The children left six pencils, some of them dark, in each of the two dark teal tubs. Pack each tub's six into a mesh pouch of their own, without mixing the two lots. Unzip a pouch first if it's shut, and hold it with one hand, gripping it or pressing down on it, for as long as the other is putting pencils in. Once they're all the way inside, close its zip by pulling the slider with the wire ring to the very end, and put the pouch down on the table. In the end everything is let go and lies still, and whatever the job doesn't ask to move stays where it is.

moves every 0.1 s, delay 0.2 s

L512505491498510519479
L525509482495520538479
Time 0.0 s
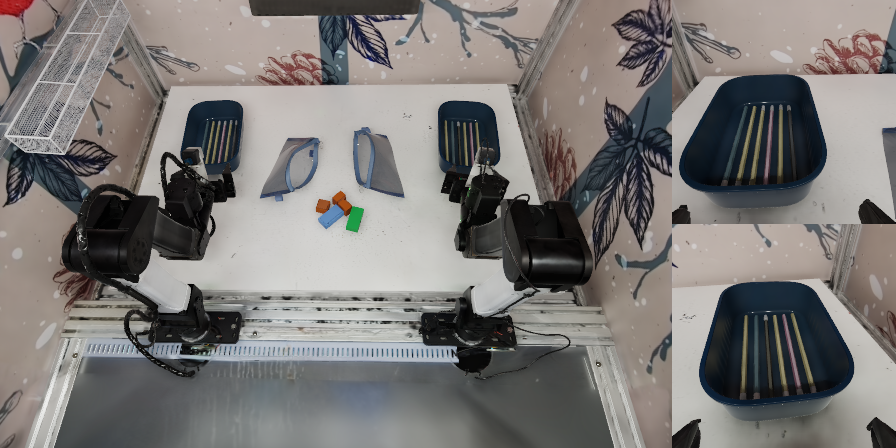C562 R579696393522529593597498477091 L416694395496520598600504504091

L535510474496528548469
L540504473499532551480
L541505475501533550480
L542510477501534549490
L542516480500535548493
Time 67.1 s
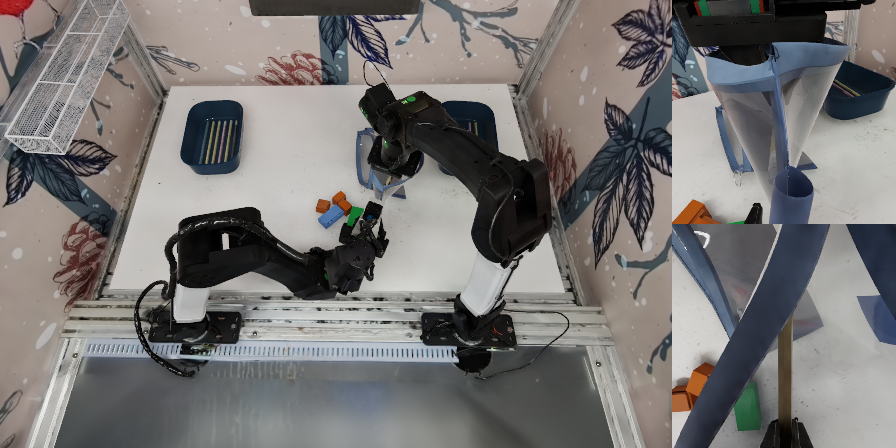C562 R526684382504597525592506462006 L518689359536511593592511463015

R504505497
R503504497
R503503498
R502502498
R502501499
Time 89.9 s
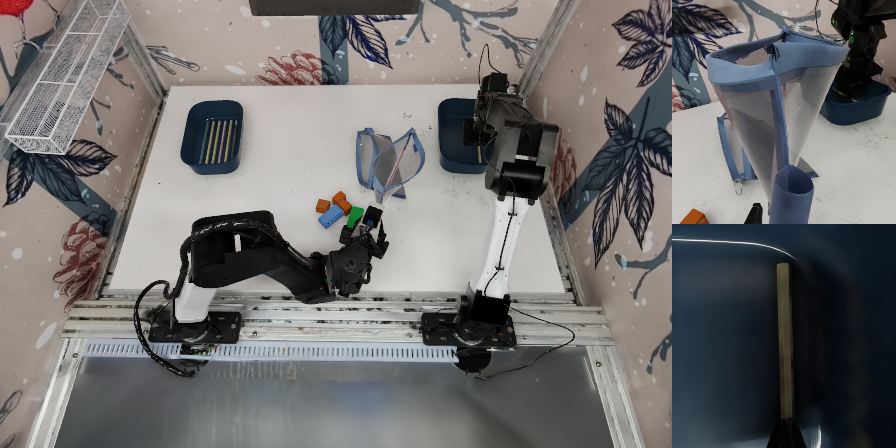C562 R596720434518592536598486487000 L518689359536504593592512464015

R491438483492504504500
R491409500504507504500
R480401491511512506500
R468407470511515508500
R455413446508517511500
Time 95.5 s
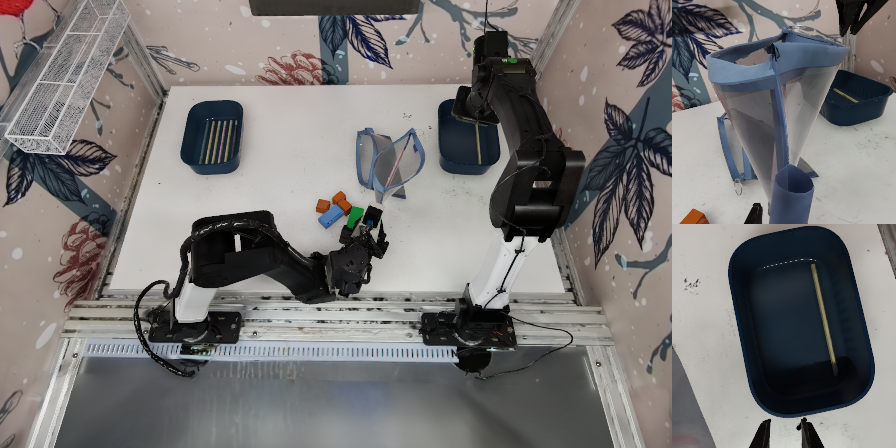C562 R577678417513588545596501471015 L518689359536504593592512464015

R544540551504489490500
R532529539505492493500
R521523526505494495500
R511509515505495497500
R507500511505497498500
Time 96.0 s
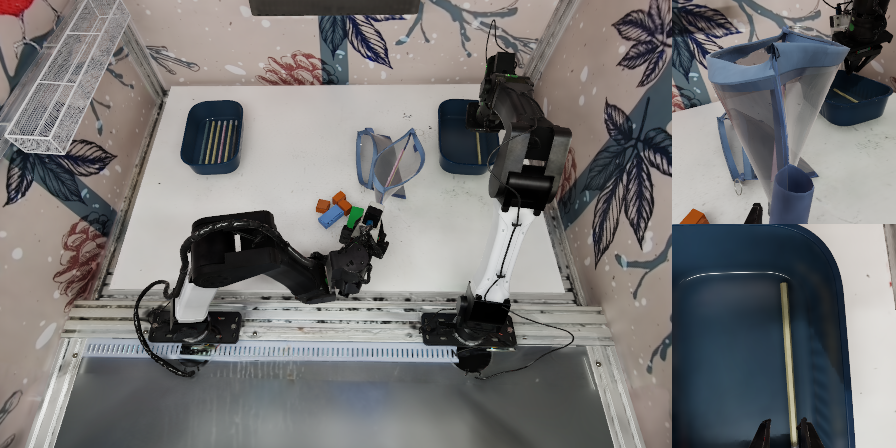C562 R593701429518590540598488483015 L518689359536504593592512464015

R505500508504498499500
R503501505503498500500
R504502505
R504502504
R503502503
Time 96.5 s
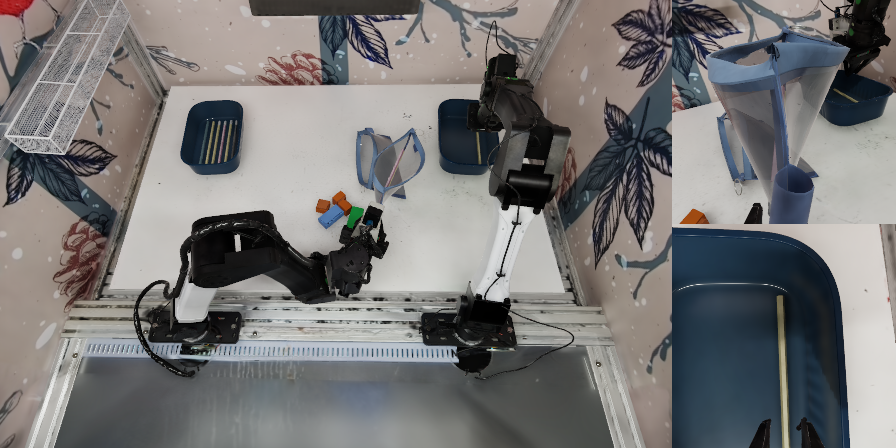C562 R594702432519588543598487485015 L518689359536504593592512464015

R503503501
R502502500
hold
hold
hold
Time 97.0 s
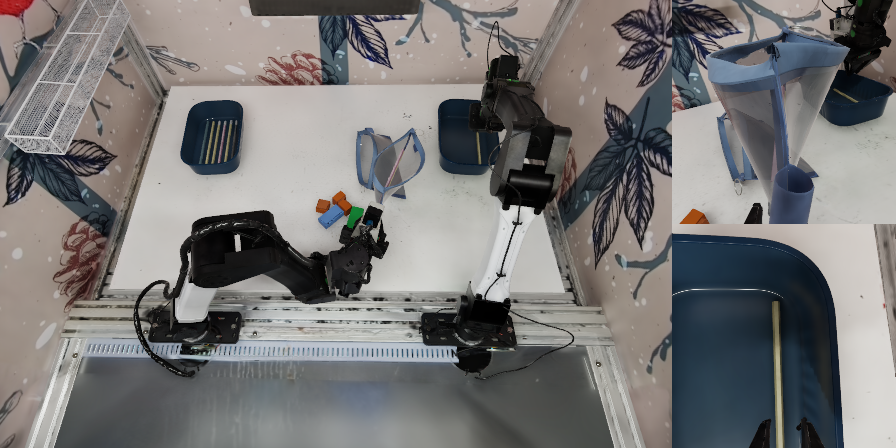C562 R595702433519588545598486486015 L518689359536504593592512464015

hold
hold
R501517501496500500500
R504535501493500501500
R504547501490500501500
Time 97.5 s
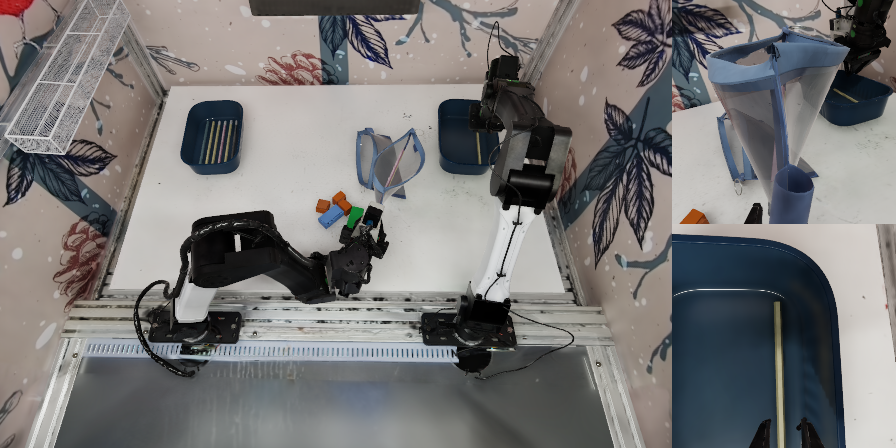C562 R595702433518588545598487486015 L518689359536504593592512464015

R503546501490500501500
R501527505495500500500
R499510508
R496501506500500500500
R494504503
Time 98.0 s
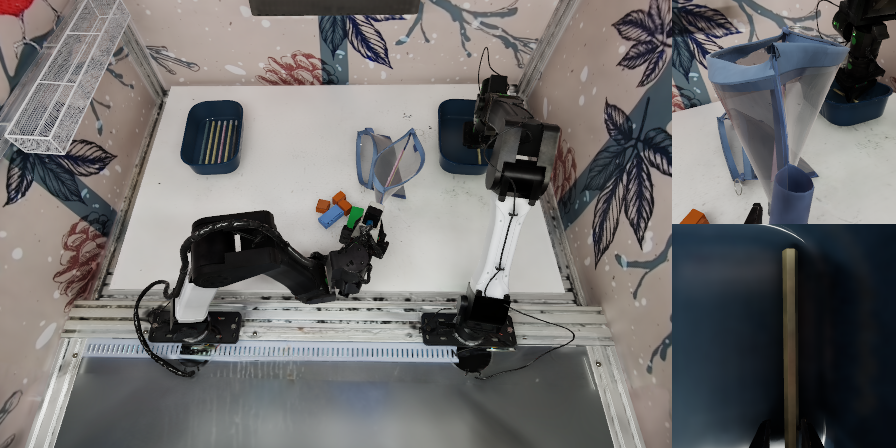C562 R596720431516593533598487488015 L518689359536504593592512464015

R494504501
R496504501
R496504501
R496504501
R496504500
R496504500
R496503500
R496503500
R496503500
R496503500
R497503500
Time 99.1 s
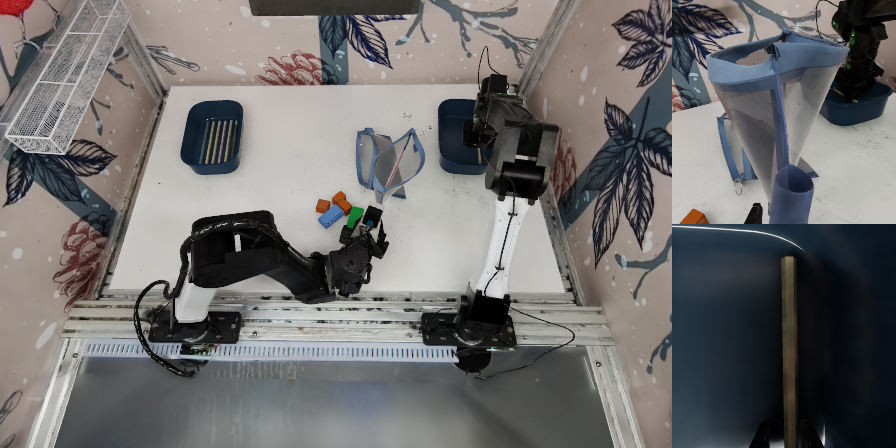C562 R596721432517593534598487487015 L518689359536504593592512464015

R497503499
R498503499
R498503498
R498503498
R498503498
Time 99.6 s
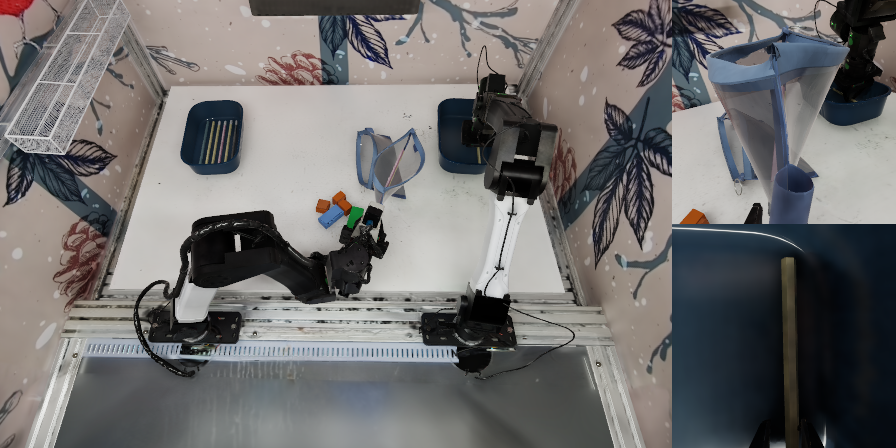C562 R596721433517592534598486487015 L518689359536504593592512464015

R498503498
R498503498
R498503498
R499503498
R499503498
R499503498499499501484
R499503498499499501484
R502502498499500499495
R503502497499500499495
R503502497499500499495
R501483487493501500495
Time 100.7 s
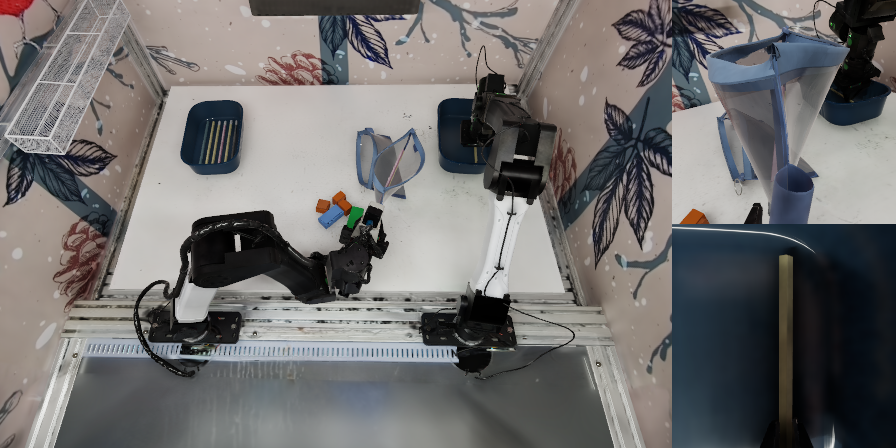C562 R594721433516592535598487488006 L518689359536504593592512464015

R500463476488501501495
R499434484494505502495
R498408497505509503495
R487402487510513504495
R474403468511516506495
R464404449510517508495
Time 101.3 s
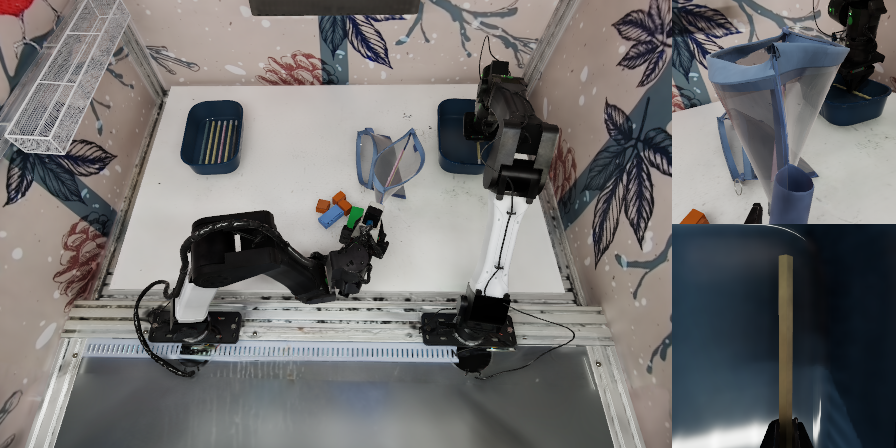C562 R593711430513596526598490485006 L518689359536504593592512464015

R460403445511519509495
R463407447513520508495
R465415446512521508495
R462425444510520508495
R460430443508519509495
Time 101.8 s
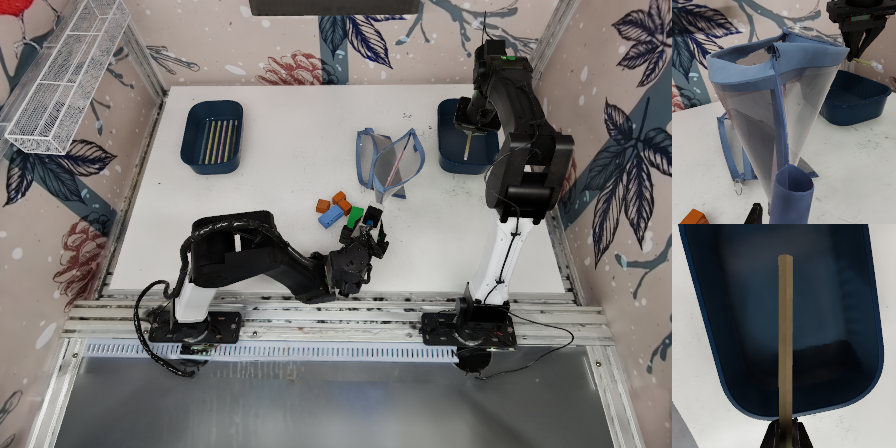C562 R576685413509596528595501468006 L518689359536504593592512464015

R454440442507516509495
R451448441505514508495
R447460441503511508495
R446467444502510507495
R449475447501507507495
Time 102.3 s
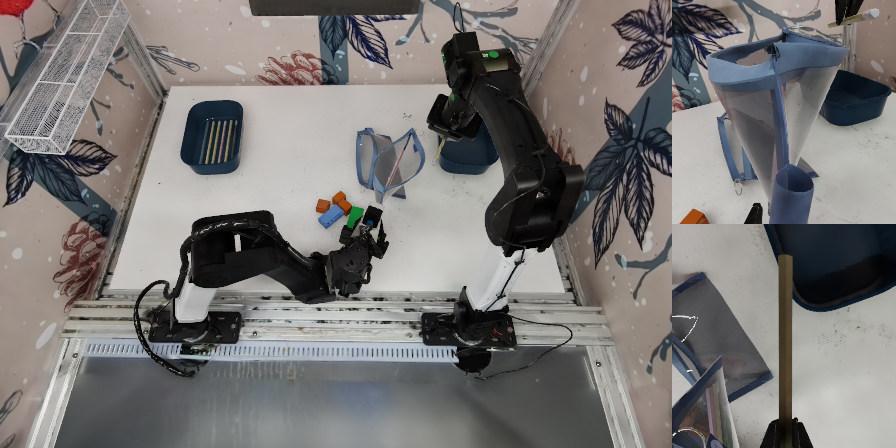C562 R553668394501596529589512456006 L518689359536504593592512464015

R450477450501505506495
R459478458502503505495
R462479463502500506495 L504499498
R477479475503500506495 L507497497500504499490
R493478488505502505495 L505497497500503499490
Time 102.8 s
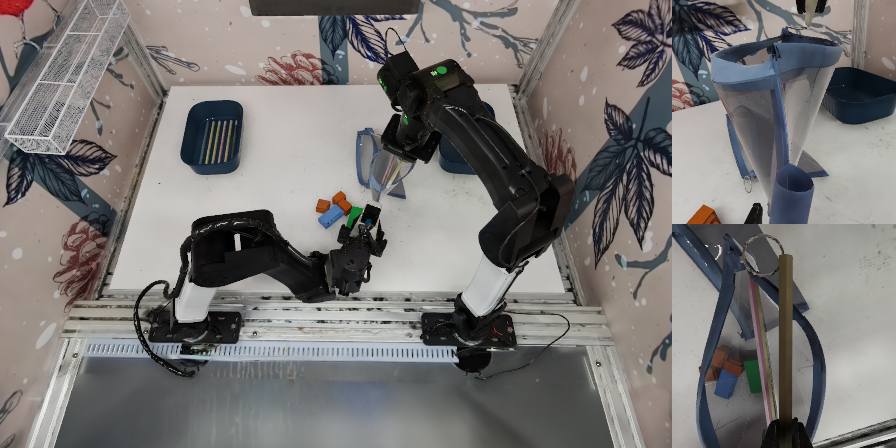C562 R528666376498597523589512455006 L516689361533505594593513467015

R505478498507504504495 L503497498
R507477502508504504495 L501497499
R507477503508503504495 L500497499
R507477503508503503495 L499497500
R507478502508502503495 L499498500
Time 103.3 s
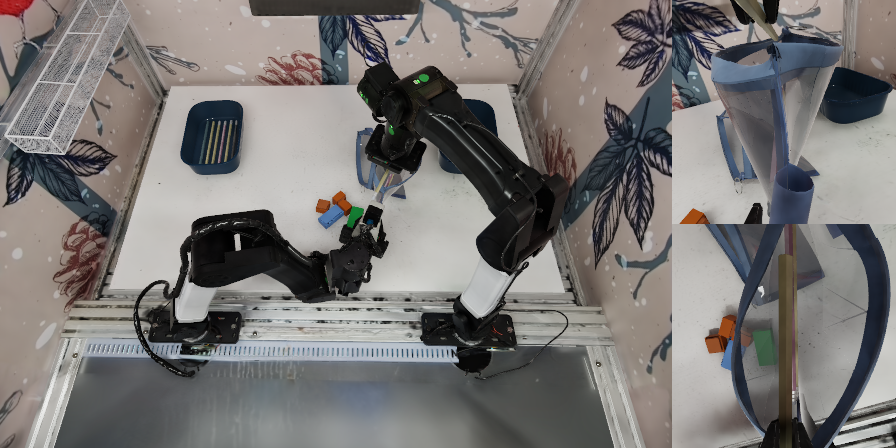C562 R522666371495598519589513457006 L518689360536505593592513463015

R507481502507502503495 L498498501
R506488501505501501495 L498498501
R503496503 L498498501
R500502503 L499498501
R499504502 L499498500
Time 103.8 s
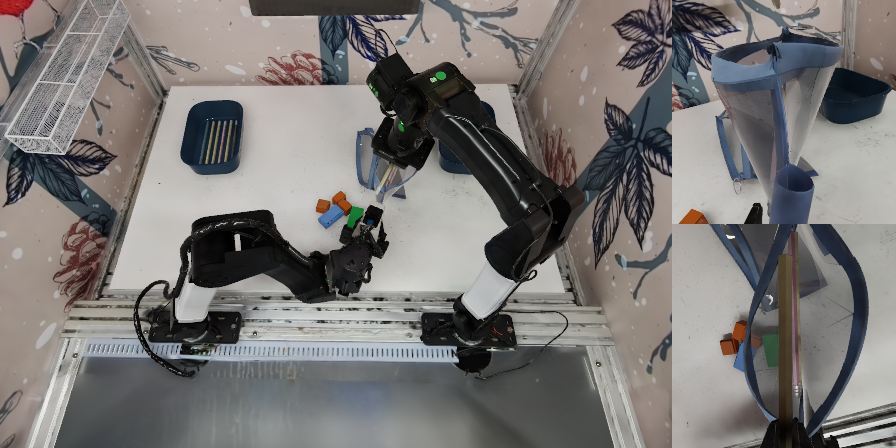C562 R524660371492596526588519456006 L518689360536505593592513463015

R499504501 L499498500
R498504501
R498504501
R498503501
R499503501
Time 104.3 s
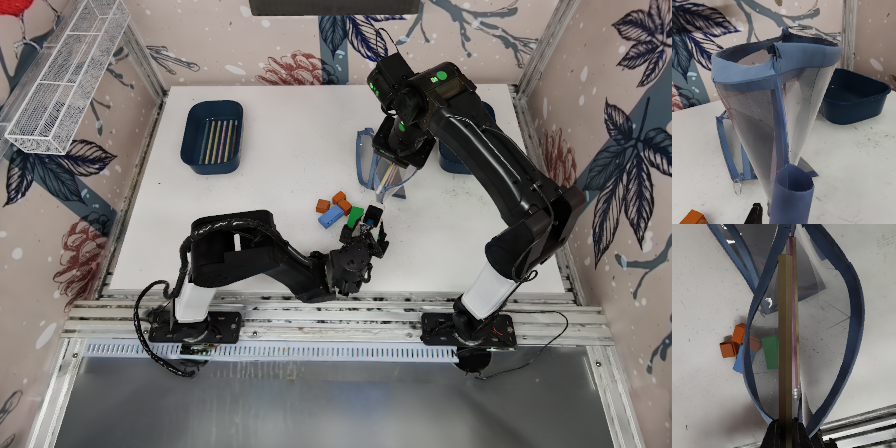C562 R524659371493596527588519456006 L518689360536505593592513463015

R499503501
R499502501
R499502501
hold
hold
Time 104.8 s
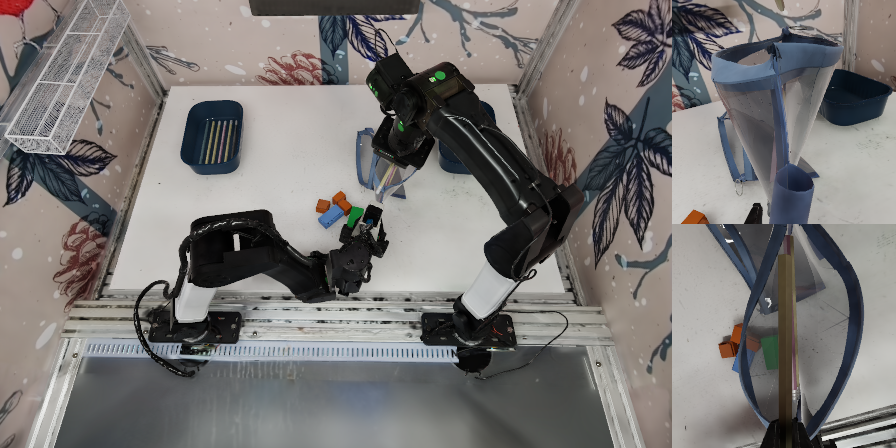C562 R524660371493596526588519456006 L518689360536504593592513464015

hold
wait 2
R497515503494497504495
R495529506489494507495
R498536514486494507495
R500535519486494506495
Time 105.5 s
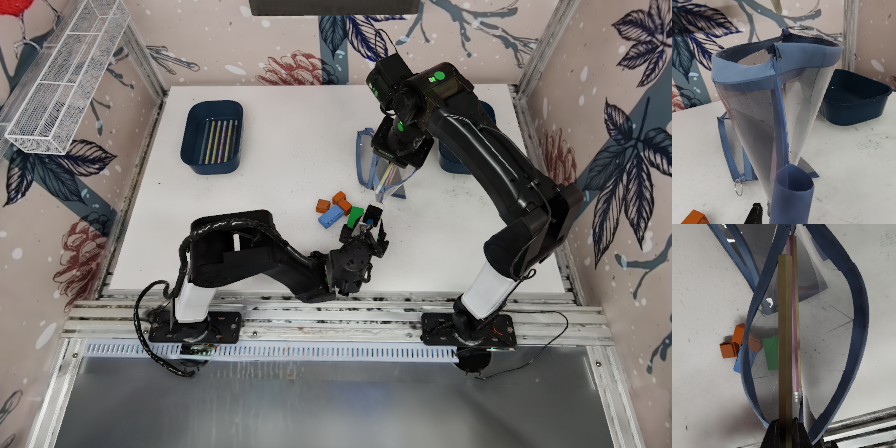C562 R524662372492597525588519456006 L518689360536504593592513464015

R500525527493495504495
R501517531498496503495
R500509528505497500495
R500506524510498497495
R499507512512498494495
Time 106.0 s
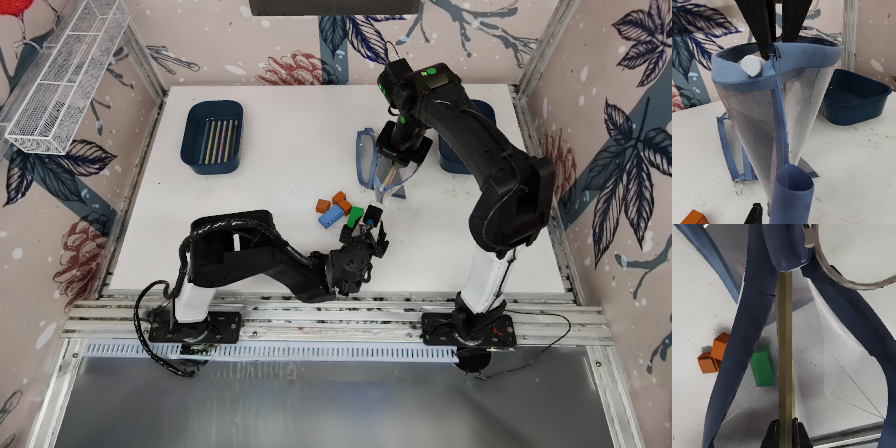C562 R527676381489599511588514454006 L518689360536504593592513464015

R499511503513499492495
R499510499514499491495
R499507498515500492495 L501496501
R499504495513499493495 L500497501
R498506489510499494495 L500497501
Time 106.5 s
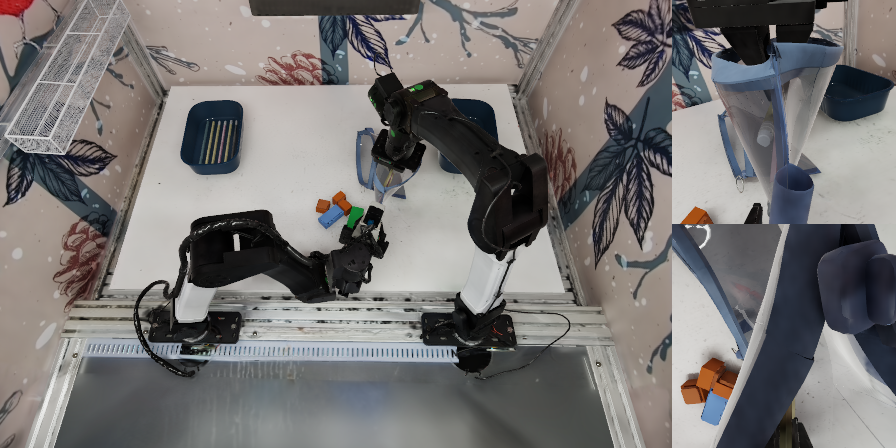C562 R527684384499598519591509459006 L518689360536506593592515464015

R498503490506499497495 L500497501
R498500492 L500497501
R499497493 L500497500
R499497492 L501497500
R499497492 L500498500
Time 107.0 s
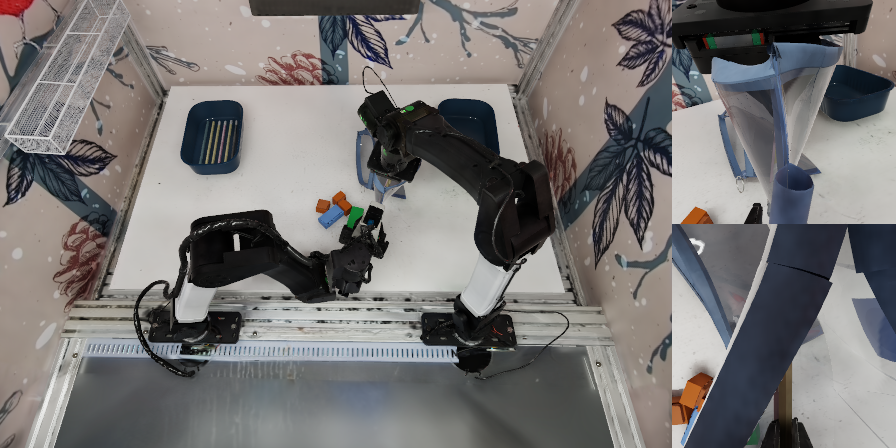C562 R527687383506595529592506461006 L518689360536506593592514464015

R499497492 L500498500
R499498493
R498500493
R499502493
R499502493497499500495
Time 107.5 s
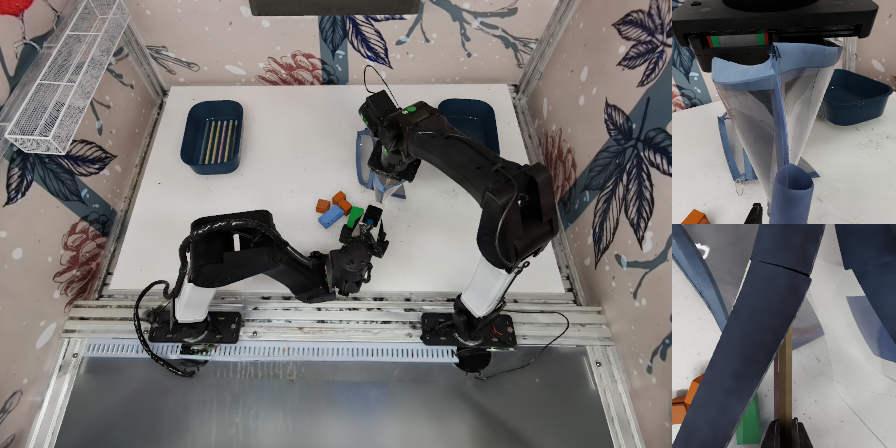C562 R527686383505595531592508461006 L518688360536504593592513464015

R500502494
R499502495
R499502495
R499502496
R499501497
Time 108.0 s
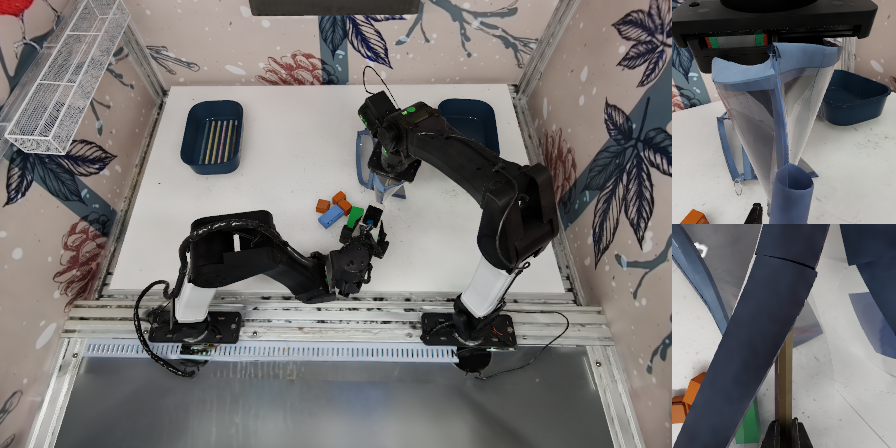C562 R527686382506595531592507461006 L518688359536504593592512464015

R500501497
R500501497
R499501498
hold
hold
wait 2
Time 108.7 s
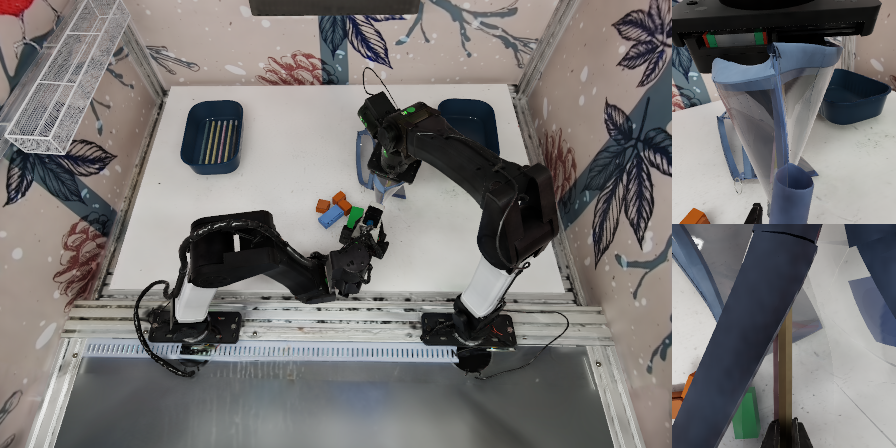C562 R527686381505595529592507461006 L518689359536504593592513464015

R500500501500500500514
R500500501500500499511
R500500501500500499508
R501499503 L498500502
R501499503 L498500502
R501499503 L498500502
R504483495496500501500 L499500502
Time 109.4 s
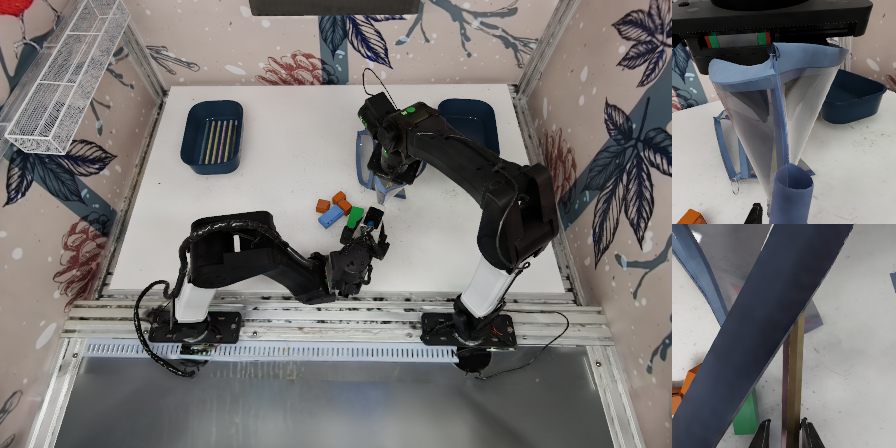C562 R526687380504596528592507461016 L518689359537505593592513462015

R506466486491499504500 L499500502
R501445499497489509500 L498501502
R499433517506481512500 L499503501
R509446525513469510500 L501503498
R520463523517460507500 L503503497
R528482516518453503505 L504502497503503510490
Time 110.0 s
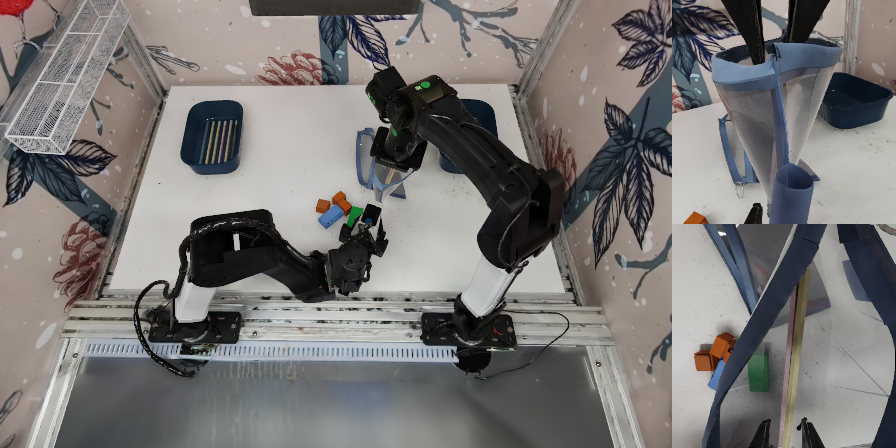C562 R525671379492597524595515472016 L517688360535503593593511464015

R528486516521449503505 L505501497507505519490
R525486519524446504505 L504500497509506523490
R524487521526445504500 L504500497509507524490
R524488520526445504500 L504499497509507523490
R525488518527445504500 L503499497509508523490
